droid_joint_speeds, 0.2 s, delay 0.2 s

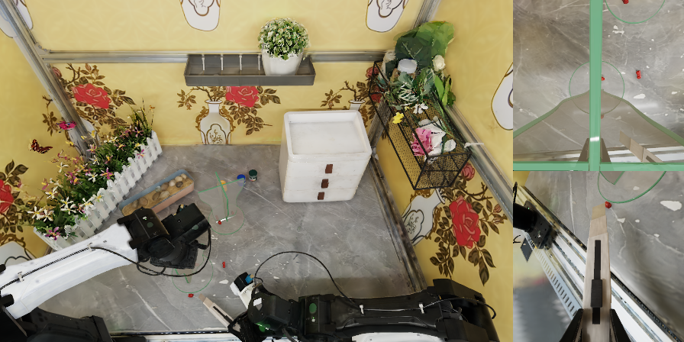R joints 81 55 21 -11 0 51, 43 -30 92, 11 70 -70, 55 -63 -54, 25. L joints -54 81 68 -68 -12 -45, 190 108 163, 27 0 -96, -12 -99 -3, 5. Camera -138 -71 894, 64 -2 -76, -2 -100 1

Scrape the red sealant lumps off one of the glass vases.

[0.02, 0.01, -0.01, 0.03, 0.05, -0.01, 1.00, 0.22, -0.13, -0.11, 0.11, 0.25, 0.84, 1.00]
